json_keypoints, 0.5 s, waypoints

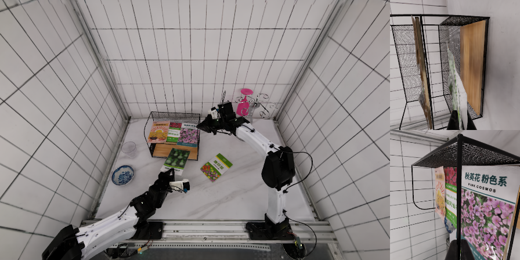R 452 29 244, 29 82 -49, -2 -51 -86, 5. L 244 167 136, 92 -24 -32, -33 3 -94, 4. Camera -124 47 889, 65 0 -76, 0 -100 0
{"right": {"points": [416.9, -69.2, 302.3, 452.5, 35.8, 254.6, 452.0, 23.0, 232.8]}, "left": {"points": [134.3, 195.6, 174.8, 240.2, 167.4, 124.6, 248.1, 166.7, 147.3]}}

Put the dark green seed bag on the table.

{"right": {"points": [416.9, -69.2, 302.3, 452.5, 34.4, 252.3, 452.1, 24.3, 235.1]}, "left": {"points": [108.1, 127.1, 164.2, 188.8, 50.3, 118.7, 193.0, 45.9, 137.8]}}
